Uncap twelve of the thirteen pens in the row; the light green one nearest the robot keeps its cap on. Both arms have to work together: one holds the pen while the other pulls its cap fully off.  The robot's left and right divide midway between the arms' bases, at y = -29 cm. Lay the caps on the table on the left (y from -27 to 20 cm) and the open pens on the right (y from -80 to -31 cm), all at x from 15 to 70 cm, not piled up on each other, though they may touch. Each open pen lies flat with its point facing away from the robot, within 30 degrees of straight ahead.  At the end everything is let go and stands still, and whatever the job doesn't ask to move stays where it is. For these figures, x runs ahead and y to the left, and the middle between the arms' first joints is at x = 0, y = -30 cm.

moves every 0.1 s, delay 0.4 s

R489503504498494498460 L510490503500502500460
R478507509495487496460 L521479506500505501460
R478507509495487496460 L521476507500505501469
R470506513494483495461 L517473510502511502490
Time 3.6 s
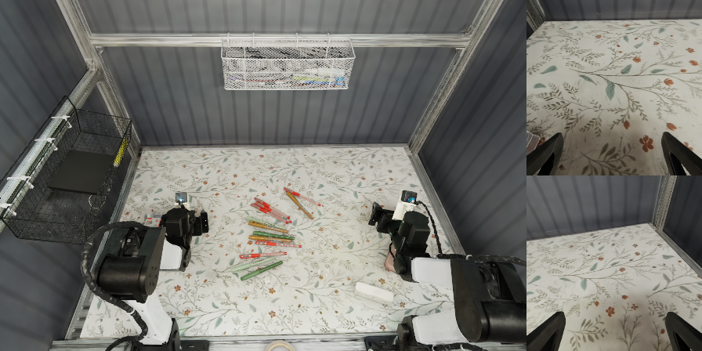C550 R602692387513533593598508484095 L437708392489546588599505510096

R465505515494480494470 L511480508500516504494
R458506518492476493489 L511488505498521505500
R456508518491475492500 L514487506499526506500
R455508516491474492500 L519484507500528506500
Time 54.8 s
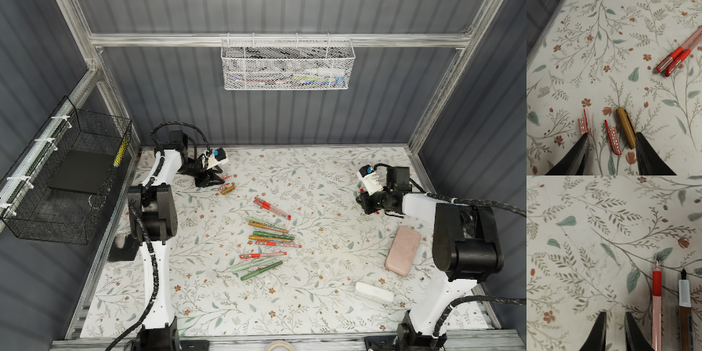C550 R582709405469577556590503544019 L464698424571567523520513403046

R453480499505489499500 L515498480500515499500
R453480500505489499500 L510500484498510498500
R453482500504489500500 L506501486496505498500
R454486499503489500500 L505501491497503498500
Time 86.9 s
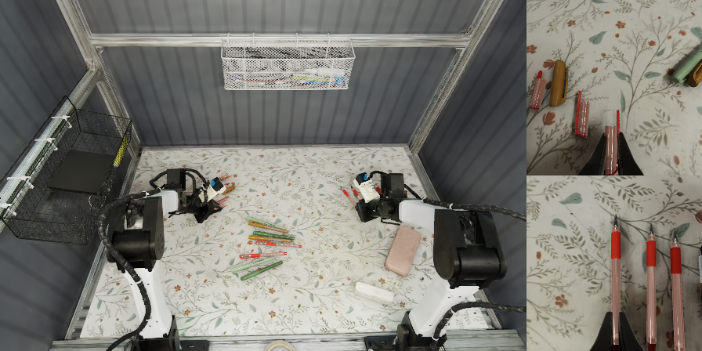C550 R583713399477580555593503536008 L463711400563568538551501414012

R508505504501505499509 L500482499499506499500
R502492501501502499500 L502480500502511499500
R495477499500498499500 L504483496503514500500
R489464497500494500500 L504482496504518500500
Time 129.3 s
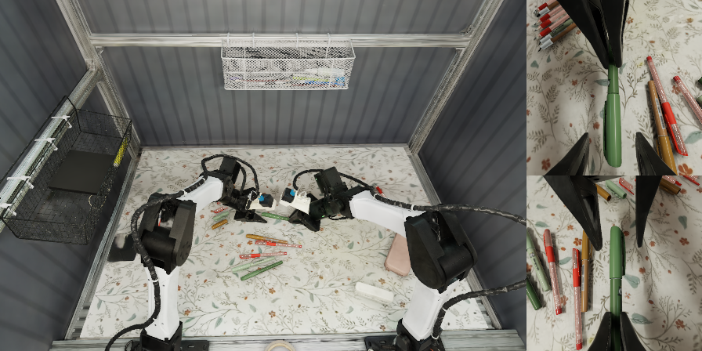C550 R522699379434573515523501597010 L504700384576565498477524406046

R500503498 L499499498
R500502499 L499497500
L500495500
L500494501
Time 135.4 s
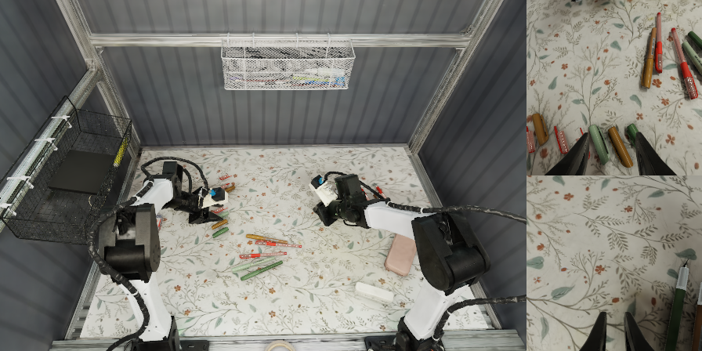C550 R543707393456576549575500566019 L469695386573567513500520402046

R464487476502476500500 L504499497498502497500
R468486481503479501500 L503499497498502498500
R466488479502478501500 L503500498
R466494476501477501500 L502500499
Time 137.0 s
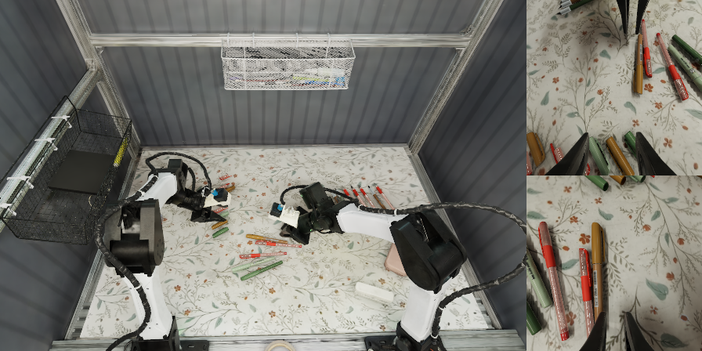C550 R515709373439577517524498597019 L470695383575566507493517402046

R492502494500494502500
R493501494500495502500
R494499495500495502500
R494498495501495502500
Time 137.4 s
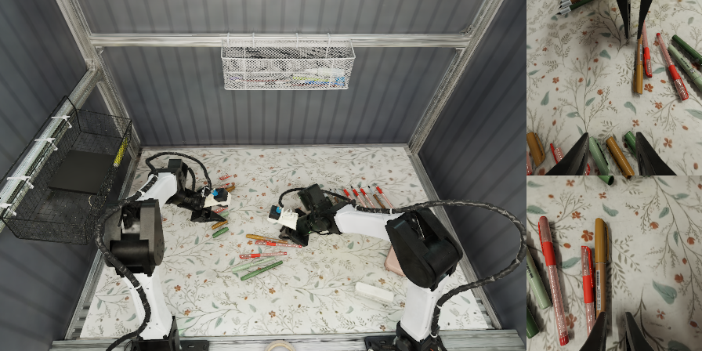C550 R514711372439578515522499598019 L470695383575566507493517402046

R494498494500495502500
R494498494500496502500
R495498495500497502500
R497499497
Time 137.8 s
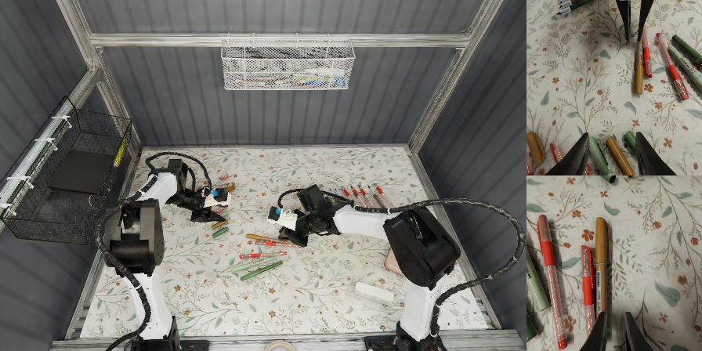C550 R514712372439578514521499598019 L470695383575566507493517402046

R499500498
hold
hold
hold
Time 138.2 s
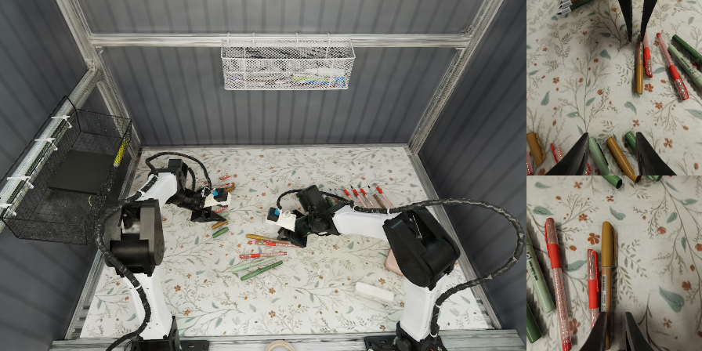C550 R513711371437576513518499598019 L470695383575566507493518402046

hold
hold
hold
hold
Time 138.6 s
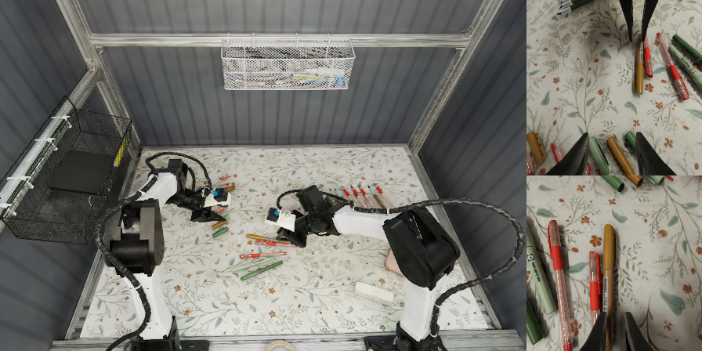C550 R513711371436576512518499598019 L470695383575566507493518402046

hold
R500501501499500499509
R500504501499500499509
R500506501499500499505
R500508501498500498500
R500507501
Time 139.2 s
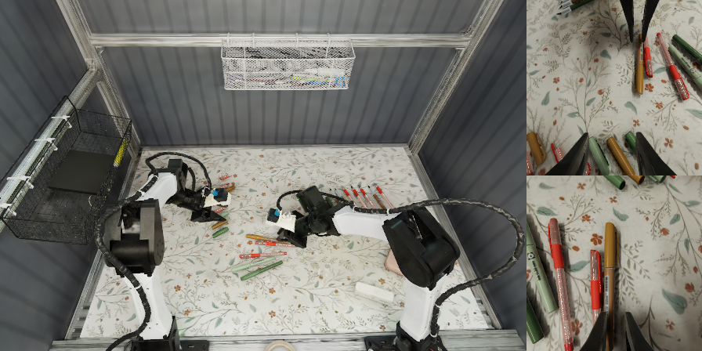C550 R513711371436576512518499598022 L470695383575566507493518402046

R499506502
R499507502499500498495
R500509502498500498495
R501511501498500498495
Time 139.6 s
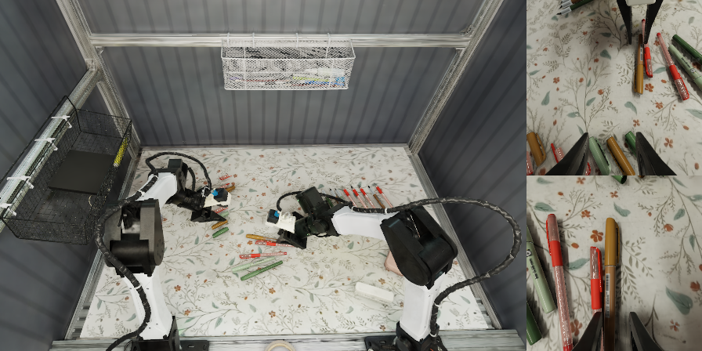C550 R513713370437577511518500598027 L470695383575566507493518402046

R501510500498500498500
R500507501
R500510502
R500509502
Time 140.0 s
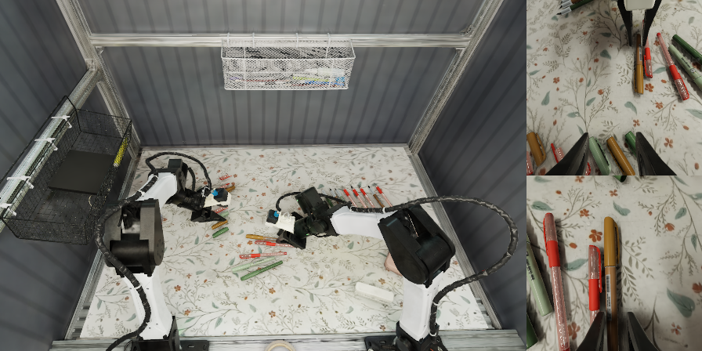C550 R513716371438578510517501598022 L470695383575566507493518402046

R500500500500500500500
R500500500500500500500
hold
hold
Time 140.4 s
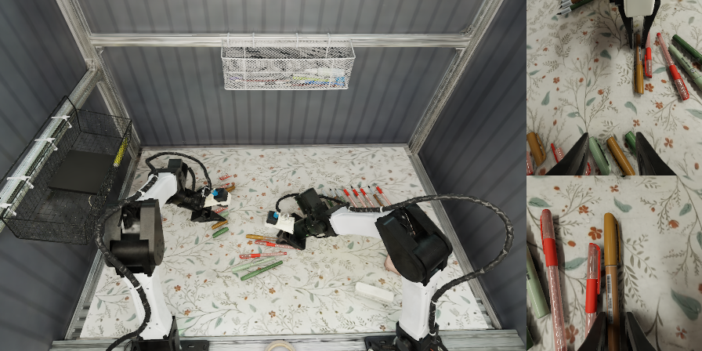C550 R512716371437577510517501599021 L470695383575566507493518402046

R500501500500500500495
R500501500500500500495
R501501500500500500494
R501501500500500500494
R500500500500500500495
R501500500500500499495
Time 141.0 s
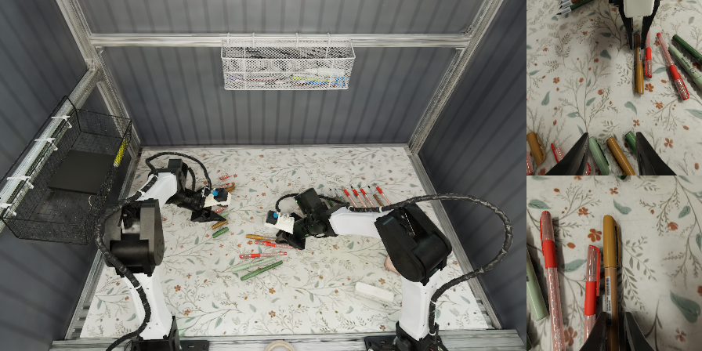C550 R512716371436576510517501599016 L470695383575566507493518402046

R501500500500500499495
R501500500500500499495
R501500500500500499495
R501500500500500499507
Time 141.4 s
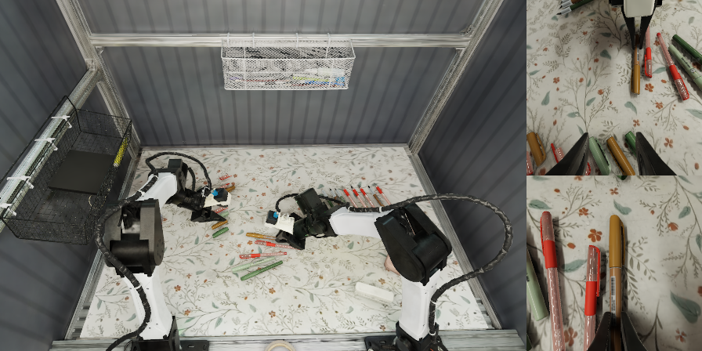C550 R512716371436576510517501599010 L470695383575566507493518402046

R501488500502500501500 L514502498501502500500
R500475500505500503500 L529504496502505499500
R500470500506500504500 L532505495502506499500
R509460503504502503500 L535505495502506499500
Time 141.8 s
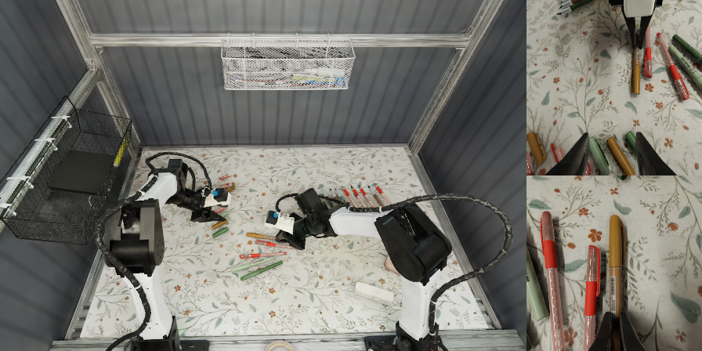C550 R512716371436576510517501599010 L470695383575566507493518402046

R517456506501504501500 L534505497503505499500
R520461505499505500500 L529505498502504499500
R527468508498505499500 L532507497502504499500
R530476508498505499500 L532507497502504499500
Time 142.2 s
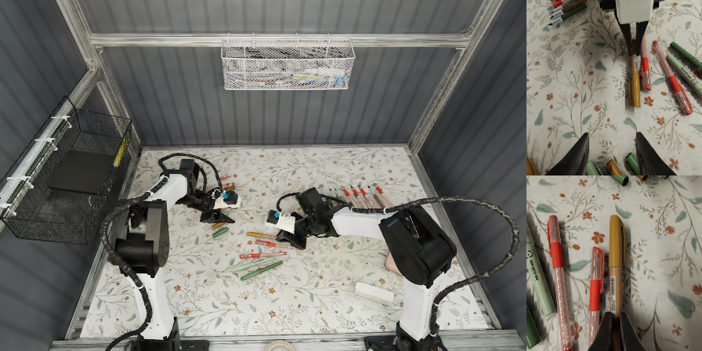C550 R512711370435575512517499599010 L481696382575566502485520403046

R529482507498504500500 L528508497502503500500
R518484505 L525509497
R507484502 L519509498
R500485500501499503500 L515508499
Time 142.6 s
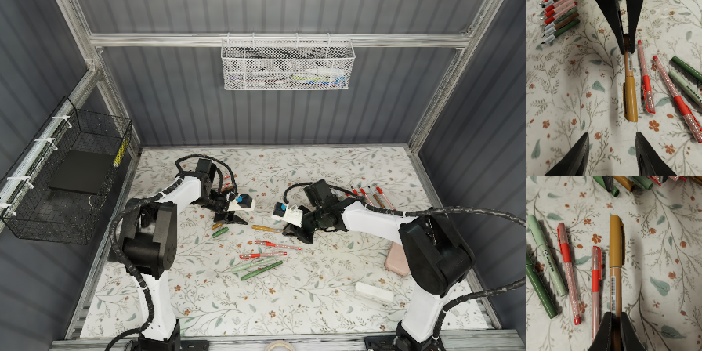C550 R520704371438577513522501598010 L492697381576565500479524405046

R498484501502499503500 L512507499
R498484502502499503500 L510506499
R497483503503499504500 L509505499
R497484504503500503500 L508504500
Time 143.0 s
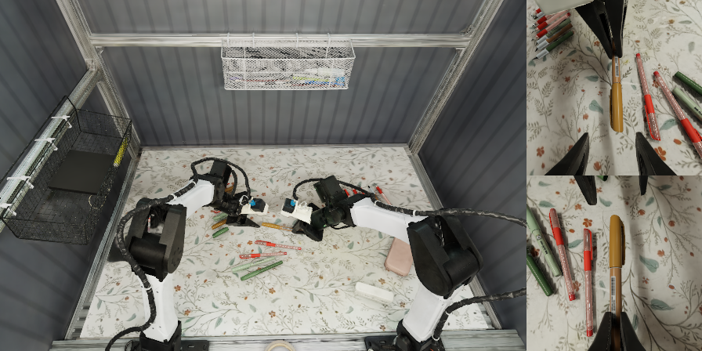C550 R525704372440579512524503597010 L500698379576565498476525406046

R498488504502500503500 L507503500
R499494504 L507504499
L505504499
R501502501 L502504499
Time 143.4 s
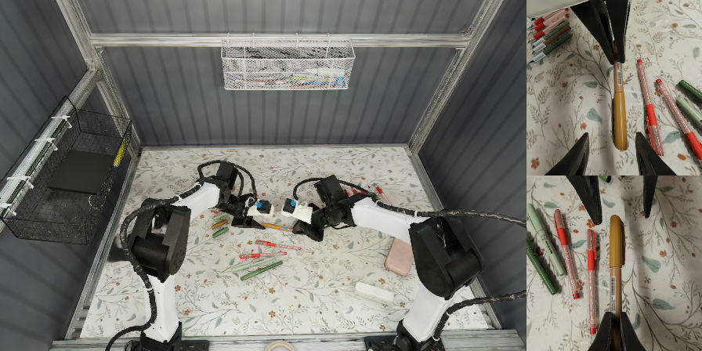C550 R524701372438578512523503597010 L503699378576565498477524406046

R501502500 L500503500
R500502500 L499503501
R500502500 L499502501
R500502500 L499502500
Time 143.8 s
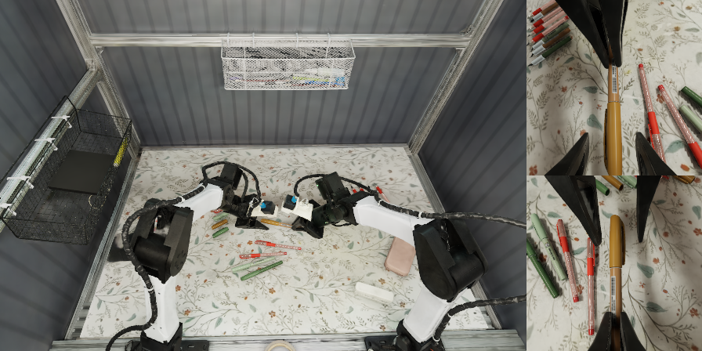C550 R524699373437576514523502597010 L506699378576565498477524406046

R500502500 L499502500
R500502500
hold
R500502500
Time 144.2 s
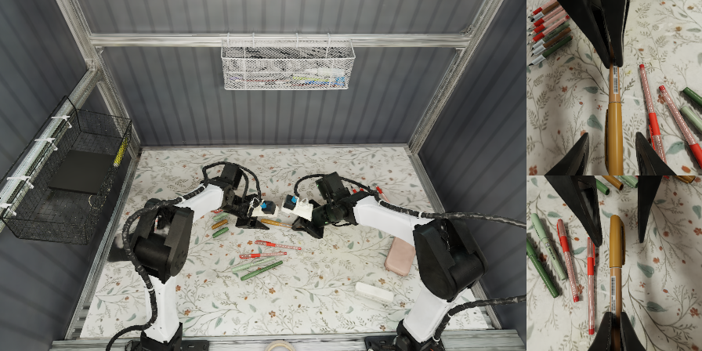C550 R524699373437576513523502597010 L505700378576565499478524406046

R500502500
hold
hold
hold
